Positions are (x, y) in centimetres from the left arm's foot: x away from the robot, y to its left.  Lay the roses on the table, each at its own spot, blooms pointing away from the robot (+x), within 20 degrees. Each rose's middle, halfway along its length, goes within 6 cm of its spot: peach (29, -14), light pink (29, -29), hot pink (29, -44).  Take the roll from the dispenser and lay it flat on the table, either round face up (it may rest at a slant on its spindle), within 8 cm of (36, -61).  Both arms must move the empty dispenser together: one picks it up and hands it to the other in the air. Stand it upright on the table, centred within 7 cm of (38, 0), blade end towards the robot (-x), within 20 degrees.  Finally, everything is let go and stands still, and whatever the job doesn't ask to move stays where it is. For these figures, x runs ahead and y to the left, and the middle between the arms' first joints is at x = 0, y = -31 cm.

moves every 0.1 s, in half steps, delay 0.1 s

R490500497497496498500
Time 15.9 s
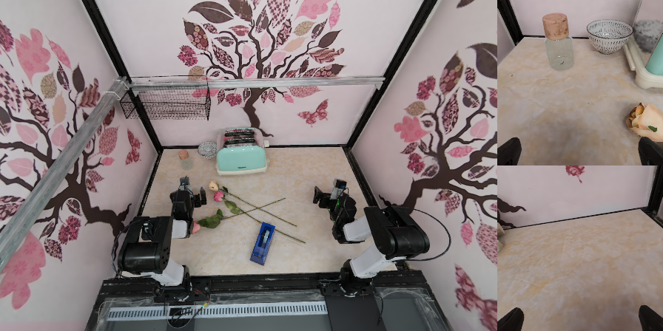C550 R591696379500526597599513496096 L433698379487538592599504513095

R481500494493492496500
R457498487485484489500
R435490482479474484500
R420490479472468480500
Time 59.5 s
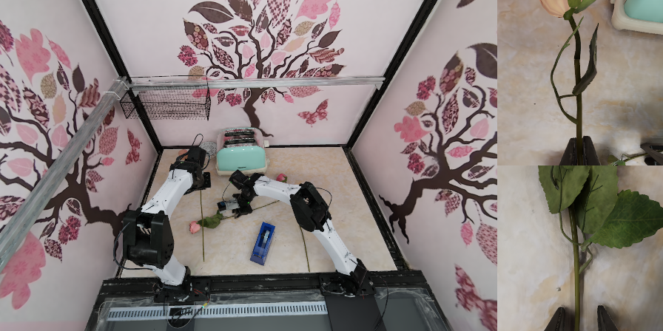C550 R483720359461590483464502593028 L448685375494592540599501513003

R508508498
R508508498
R508508498
R508508498
R508508498
R508506498501502494500
R508504498501502494500
R508504498
R508502498
R508502498503500495472
R508502498503500495472
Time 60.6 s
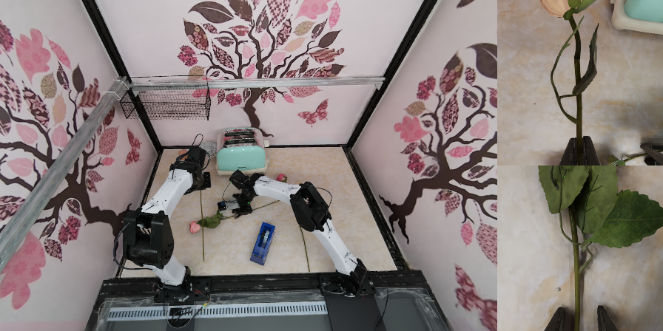C550 R483720358460590482464503593011 L448685375494592540599501513003

R506502501503502495490
R507502504506502494500
R507502504506502494500
R507502504505502496500
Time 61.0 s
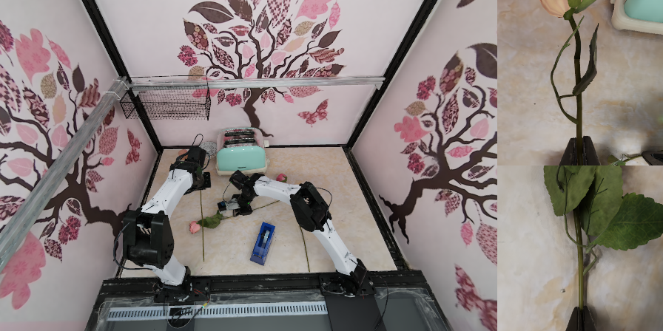C550 R483720358460590481463503593003 L448685375494592540599501513003

R507488504503502495498
R507474504503502495498
R505450503503502495498
R504424505
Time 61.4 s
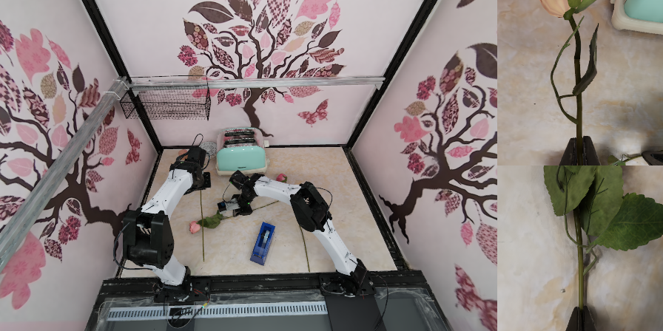C550 R483719358461590482463502593003 L448685375494592540599501513003

R503422506
R500426504
R495436502499500506498
R491442500499500511498
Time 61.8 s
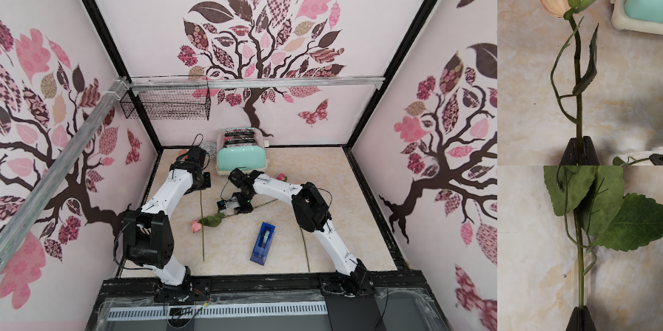C550 R486716358467593485464503593003 L448685375494592540599501513003

R488444500499500511498
R486446501499500513498
R486446501499500513498
R486446501499500513498
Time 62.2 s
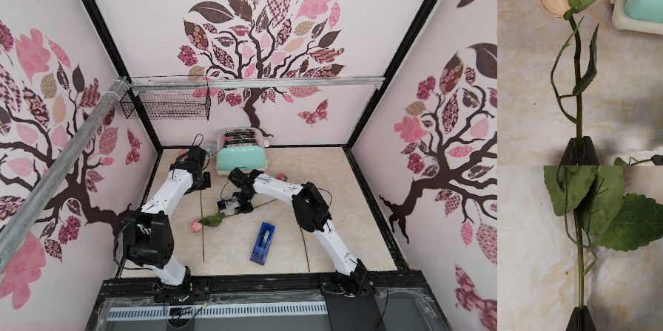C550 R486716358468593484465503593003 L448685375494592540599501513003

R486448501499500513498
R484452505501498514498
R482462504501498514498
R486478501499498511498
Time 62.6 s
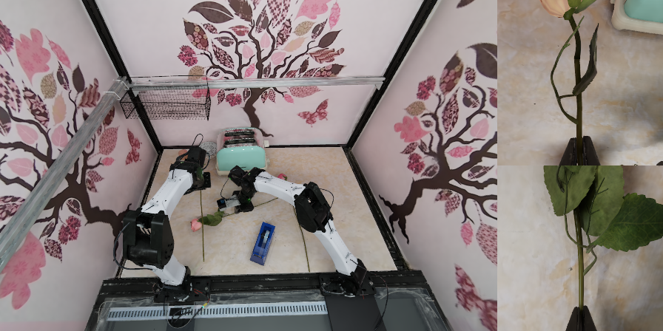C550 R485710358465592484464502593004 L448685375494592540599501513003

R491496500
R496506500
R499510502
R502512501
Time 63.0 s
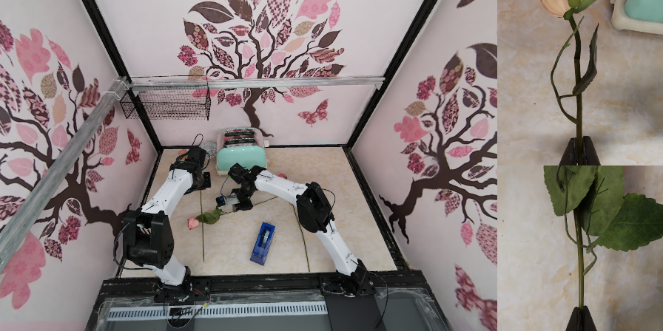C550 R484708358462591483464502593004 L448685375494592540599501513003

R502512501
R501512503
R501512503
R502512501
R502510501
R502512501
R503512499
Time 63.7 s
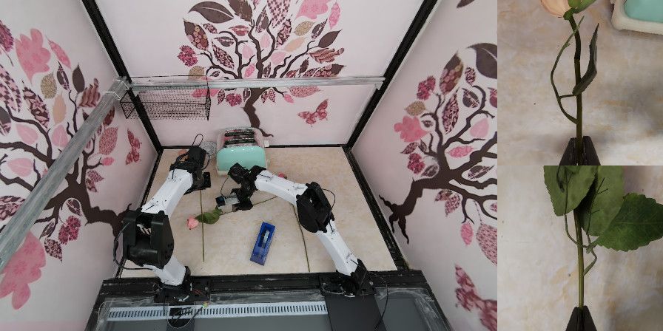C550 R483708358462591484463501593004 L448685375494592540599501513003

R503510499
R503510499
R503510499
R509510500499506497498
R513508501499512497498
R526504503499528497498
R535490508501540498498
R539466517506552501498
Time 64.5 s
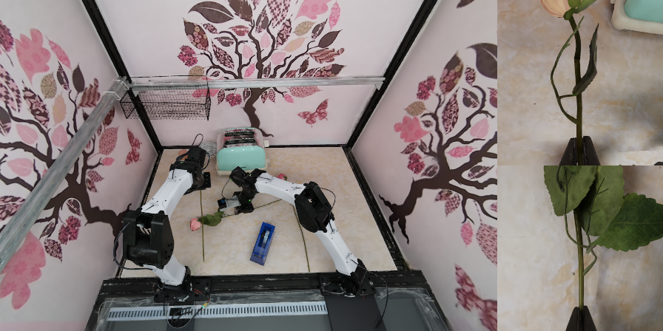C550 R488716356466592482471508595004 L448685375494592540599501513003

R533440527514556508498
R532434534516560509498
R532442534514562508498
R533454532512564507498
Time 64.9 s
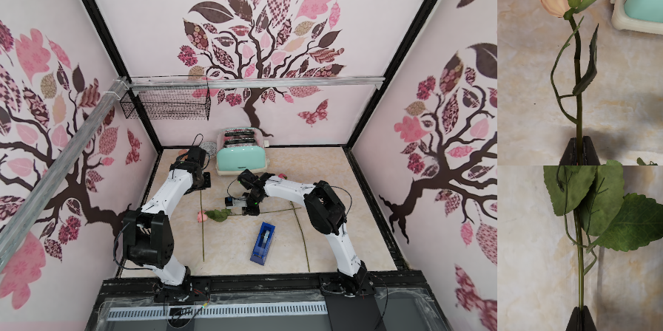C550 R496713357463593493496506600004 L448685375494592540599501513003

R536460529510564506498
R539458529510564506498
R537454532513564505498
R539452533515564506498
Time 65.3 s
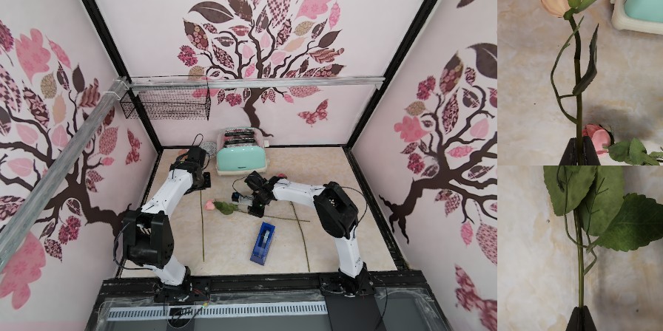C550 R503713358465594503525506597004 L448685375494592540599501513003

R539452533515566506498
R543456531515566506498 L507512492500504500497
R544456532515566506498 L513524484501506498497
R541458530513562505498 L529544477501512498497
